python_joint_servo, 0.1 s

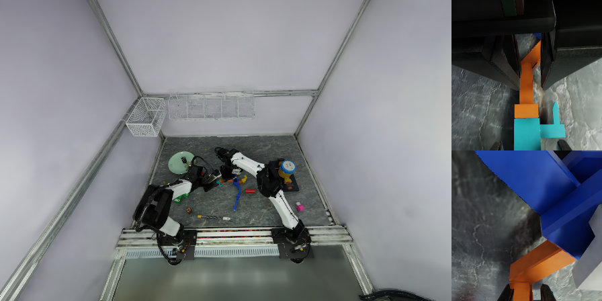R joints 42 138 119 -69 -15 108, 325 49 32, -14 22 -96, -92 -40 4, 20. L joints -19 90 38 -1 30 39, 300 108 44, 30 -66 -69, -92 -39 -4, 35. Camera -108 38 889, 62 0 -78, -2 -100 -1
right.servo_j([0.729, 2.406, 2.079, -1.212, -0.260, 1.892])
right.gripper.move(0.020)
left.servo_j([-0.329, 1.575, 0.663, -0.012, 0.530, 0.680])
left.gripper.move(0.035)

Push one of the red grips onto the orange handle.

right.servo_j([0.693, 2.355, 2.129, -1.303, -0.274, 1.759])
right.gripper.move(0.019)
left.gripper.move(0.036)
